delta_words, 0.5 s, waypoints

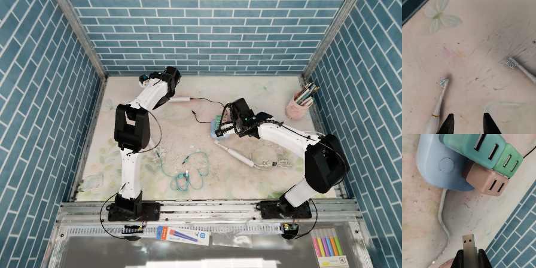R 178 810 517, 3 80 60, -40 -54 74, 15. L -227 815 619, -56 79 26, 64 21 74, 30. Camera 930, 1 87 49, 100 -1 0

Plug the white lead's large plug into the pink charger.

R left 50 up 28 away 26 tipnear 1 ccw 13 tipright 21 close 15 L down 1 away 1 tipaway 0 close 1
